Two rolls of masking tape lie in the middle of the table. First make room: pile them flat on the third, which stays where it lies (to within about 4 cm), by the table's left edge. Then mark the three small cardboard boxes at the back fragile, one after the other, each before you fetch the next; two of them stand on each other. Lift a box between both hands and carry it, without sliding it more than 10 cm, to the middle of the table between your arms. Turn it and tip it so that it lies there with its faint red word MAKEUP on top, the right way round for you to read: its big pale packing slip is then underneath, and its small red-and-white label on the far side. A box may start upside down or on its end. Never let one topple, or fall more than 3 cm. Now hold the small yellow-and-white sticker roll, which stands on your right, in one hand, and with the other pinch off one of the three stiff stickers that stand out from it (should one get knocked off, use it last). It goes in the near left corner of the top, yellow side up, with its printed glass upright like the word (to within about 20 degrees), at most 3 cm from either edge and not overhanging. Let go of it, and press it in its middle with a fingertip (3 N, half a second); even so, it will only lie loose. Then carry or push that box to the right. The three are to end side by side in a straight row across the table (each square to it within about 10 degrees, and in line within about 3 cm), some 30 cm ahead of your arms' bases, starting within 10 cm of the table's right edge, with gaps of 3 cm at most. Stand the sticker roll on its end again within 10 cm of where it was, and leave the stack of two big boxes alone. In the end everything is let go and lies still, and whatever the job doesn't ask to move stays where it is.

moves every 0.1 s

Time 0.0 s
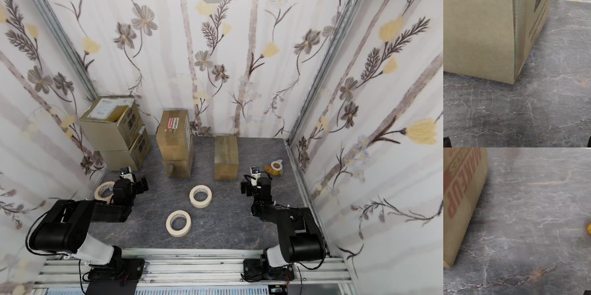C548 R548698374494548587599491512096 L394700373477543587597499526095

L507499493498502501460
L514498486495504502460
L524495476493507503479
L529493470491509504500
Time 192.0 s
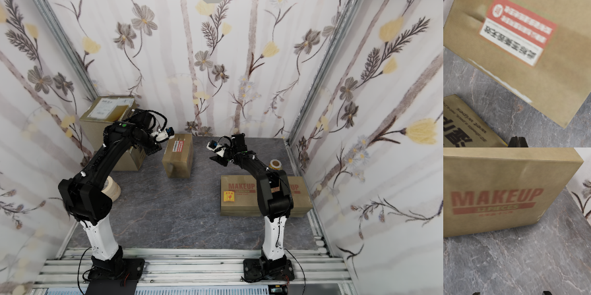C548 R494680401425551543533472590041 L430659392515588546547534419000

R498497503503498500500 L495506496
R498498503 L495506496
R499498503 L496506496
L497505496
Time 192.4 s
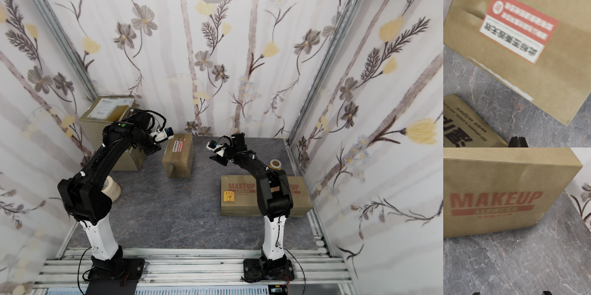C548 R494680401425550543531470590041 L429660392516588545547534418000

L499504496
L500503497
L500502497
L499500498
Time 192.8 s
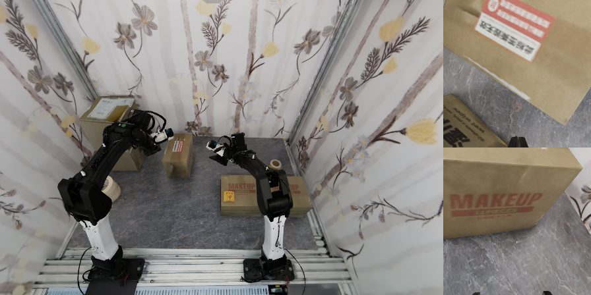C548 R494679401425550543531469590041 L429661391516588544546533418000

hold
hold
hold
hold
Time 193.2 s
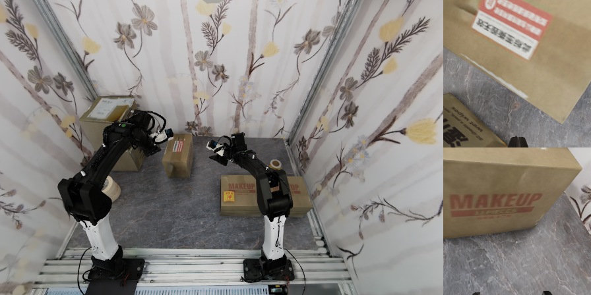C548 R494679402425550543531469590041 L429661391516589543546532417000

hold
R493502502501498500500 L493504505502501499500
R485504505503495501500 L487509509503502499500
R474507507506491501500 L480518516504503497500
R466509507509487501500 L477520522507503496500
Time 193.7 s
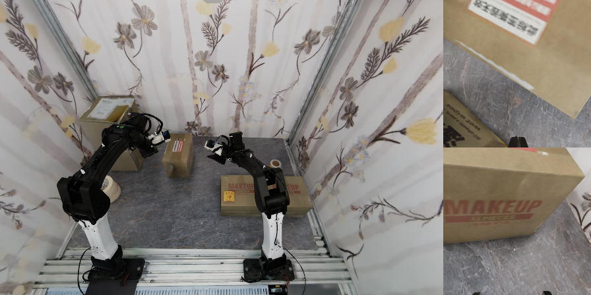C548 R490681404422548541527466590041 L424667392517589542547530417000

R471506504508489500500 L485513521508504496500
R470504504509488501500 L498516523509501493500
R469502506510488501500 L510521526509498490500
R474501506509490501500 L512519522507498490500
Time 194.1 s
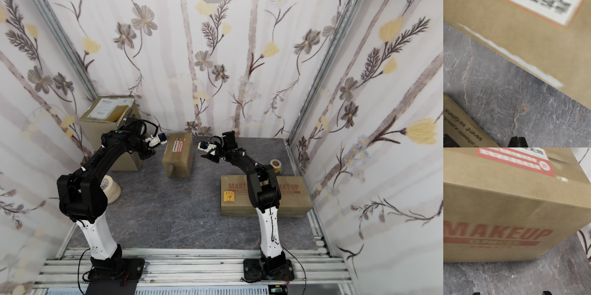C548 R480683407417544536517458589041 L420675397521587545548530418000

R474505503507490500500 L514517524506500490500
R474506502507489500500 L516515528506503490500
R475505503507490500500 L515516526504505492500
R477508501505490500500 L513516522502506493500
